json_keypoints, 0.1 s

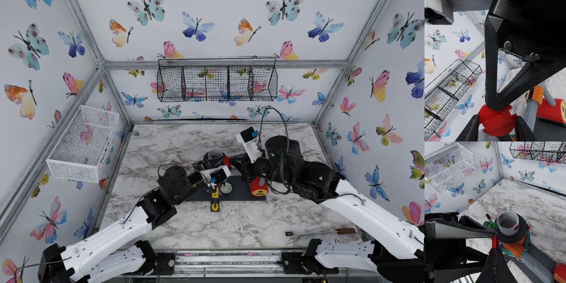R 231 -5 362, 53 71 -46, 70 -67 -24, 2. L 232 20 342, 59 -80 -3, -65 -46 -61, 41. Camera -114 60 881, 63 0 -77, -1 -100 0
{"right": {"points": [167.7, -90.6, 417.1, 223.6, 2.4, 364.7, 238.9, -12.4, 359.4]}, "left": {"points": [160.8, 116.3, 345.8, 212.4, 5.9, 323.8, 251.8, 33.7, 360.9]}}

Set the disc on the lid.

{"right": {"points": [167.7, -90.6, 417.1, 224.3, 1.7, 364.5, 238.2, -11.7, 359.7]}, "left": {"points": [160.8, 116.3, 345.8, 215.2, 7.9, 326.4, 249.0, 31.7, 358.2]}}
